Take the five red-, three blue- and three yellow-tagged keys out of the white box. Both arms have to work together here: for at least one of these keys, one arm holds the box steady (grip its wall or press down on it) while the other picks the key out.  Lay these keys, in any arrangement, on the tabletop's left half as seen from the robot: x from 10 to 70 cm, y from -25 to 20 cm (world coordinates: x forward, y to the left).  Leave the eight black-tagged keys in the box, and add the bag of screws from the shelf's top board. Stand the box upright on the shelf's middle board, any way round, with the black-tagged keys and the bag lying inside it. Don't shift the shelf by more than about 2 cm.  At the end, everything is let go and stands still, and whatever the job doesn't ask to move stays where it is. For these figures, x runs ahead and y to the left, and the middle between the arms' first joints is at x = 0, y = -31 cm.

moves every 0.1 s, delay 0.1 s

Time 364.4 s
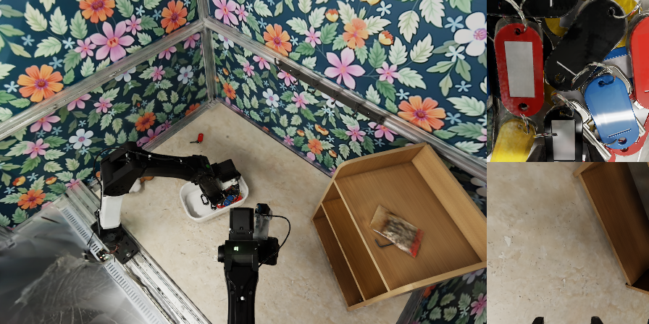C556 R524699313549582530587458473032 L479749374512599508559499420023

L500500500500500500493
L500500500500500500492
L500500500500500501492
hold
hold
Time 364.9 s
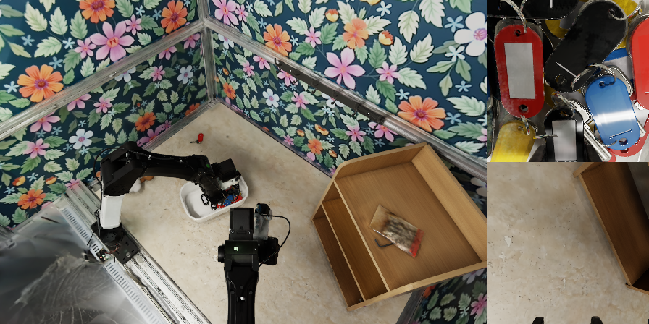C556 R524699313549582530587458473032 L479749374512599508559499420022

L498488499
L497475499
L482474490
L467474482
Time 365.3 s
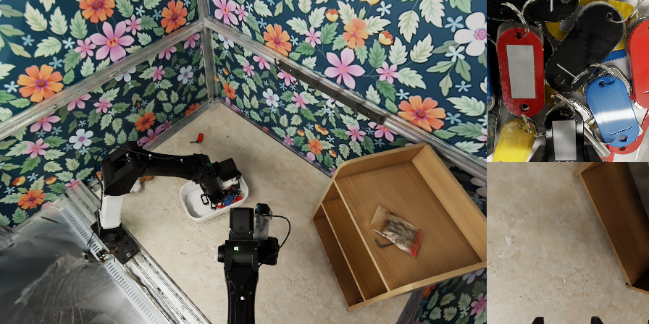C556 R524699313549582530587459473032 L479748374511599507559499420022

L452481473
L449485470
L466501479501499497490
L484515487502499496490
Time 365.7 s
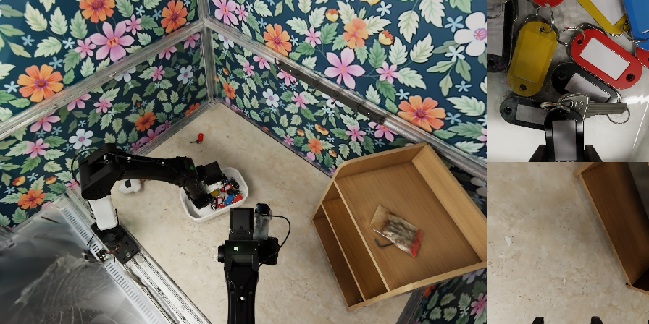C556 R524699313549582530587459473032 L463745367507600506560500420022

L500512495502499495490
L506504498502500495490
L506499498502500496490
L502499496
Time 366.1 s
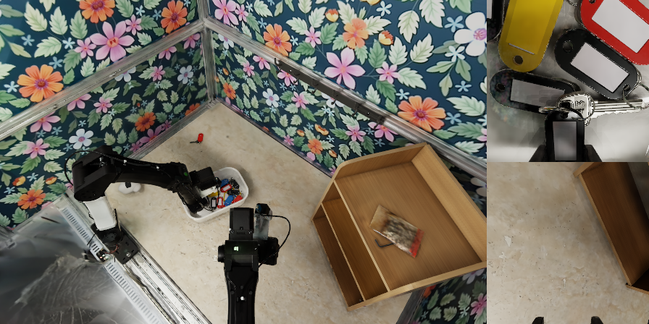C556 R524699313549582530587459473032 L461749366510599507560500420022

L500499495501500499514
L499499495501500499512
L499498496500500499509
L500496499
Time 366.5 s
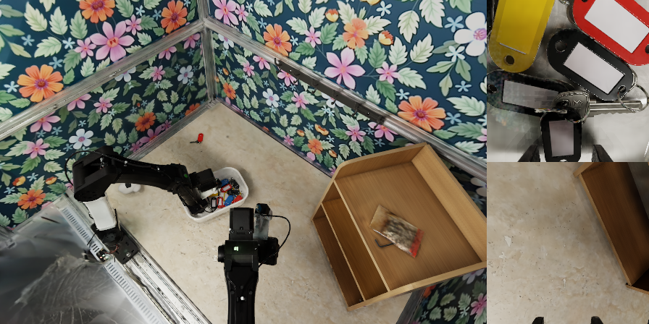C556 R524699313549582530587459473032 L461750365510599507560500420033

L501495500
L501495500
L500496500
L500497500
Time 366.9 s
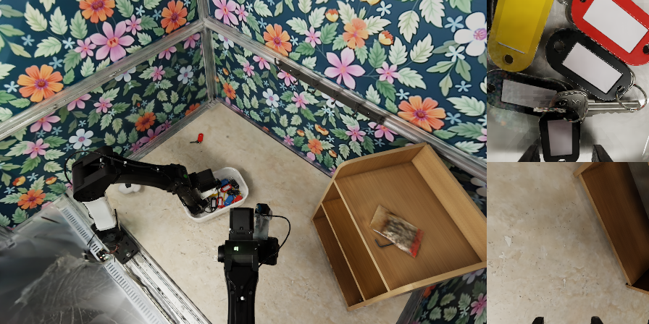C556 R524699313549582530587459473032 L461749365511599507560499420033

L499479500
L499460499
L510442505502500498500
L521433510503500495500
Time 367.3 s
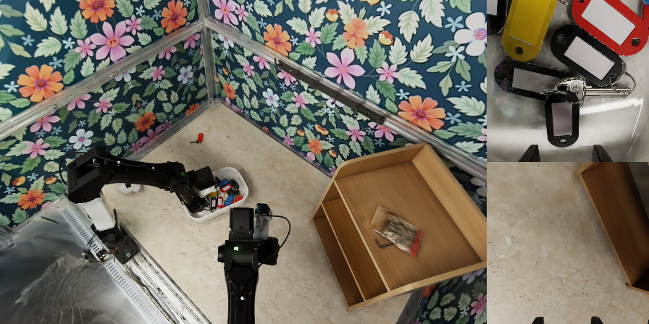C556 R524699313549582530587459473032 L462743365512599508560499420033

L534440517506500493500
L541449523507500493500
L528471517505500497500
L515492511503500501500
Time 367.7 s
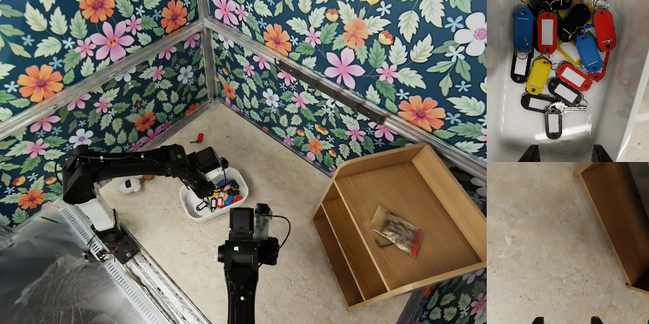C556 R524699313549582530587459473032 L474721371525596514560496420033

L500507503501500505500
L499508503500500505500
L501506503501501504500
L502505503501501503500
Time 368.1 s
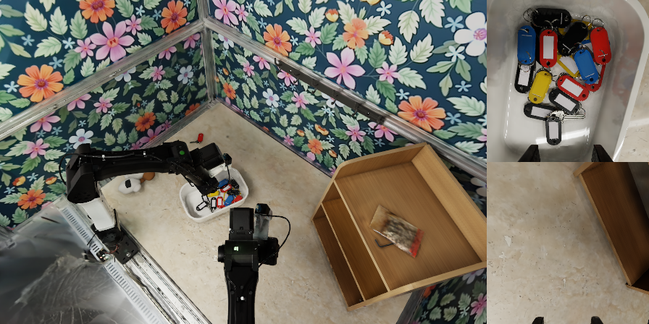C556 R524699313549582530587459473032 L475720372524596515560498420033

L503503503
L503499502
L503498501
L502499501
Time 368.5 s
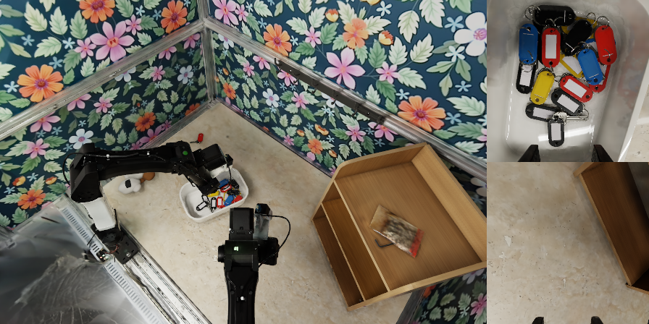C556 R524699313549582530587459473032 L476721372522596516561499420033

hold
hold
hold
hold
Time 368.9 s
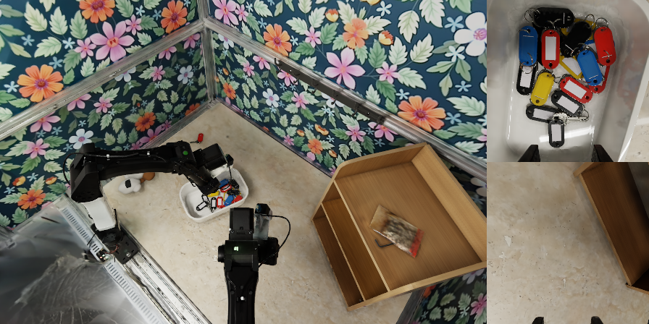C556 R524699313549582530587459473032 L476721372522596516560500420033

hold
L506521519495502506495
L512543538491505512495
L510541534491505511495
L499527517493504508500
L495503498496504502500
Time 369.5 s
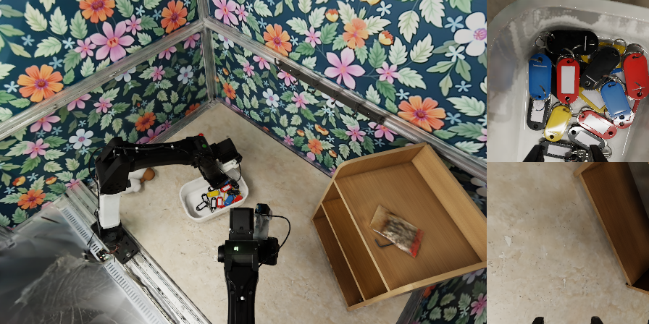C556 R524699313549582530587459473032 L480733383512599511559502419027

L500491493497503498500
L501491494498502498500
L500492494498501498500
L500492496
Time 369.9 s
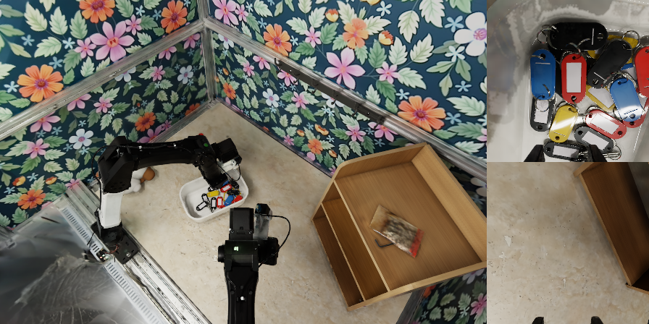C556 R524699313549582530587459473032 L479734383510599509556502417027

L500493497
L500494499
L500497499
hold
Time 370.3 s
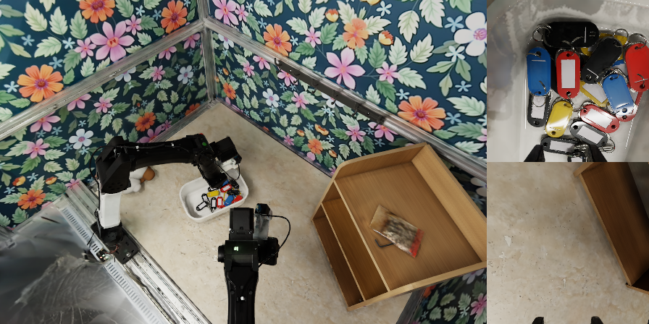C556 R524699313549582530587459473032 L479732382512599508556500417027

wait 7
L500513501
L501522501
L501529500
L503529501
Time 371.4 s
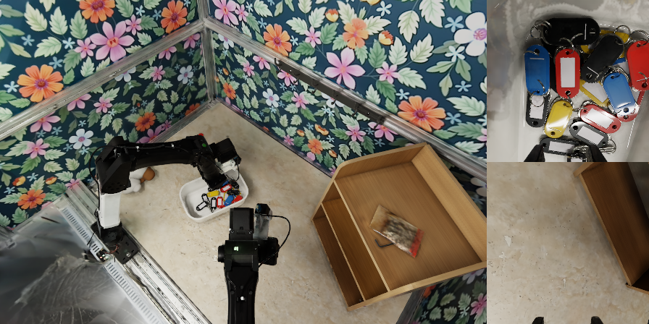C556 R524699313549582530587459473032 L479734382512599508556500417027

L505528502
L505527503
L504527502
L503525502
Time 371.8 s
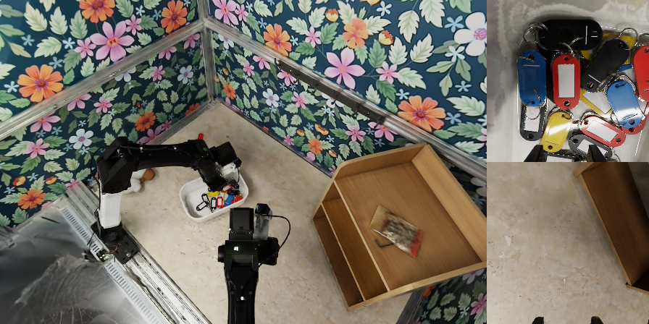C556 R524699313549582530587459473032 L479738382513599508556499417027

L502524502
L502524501
L501524501
L500522501
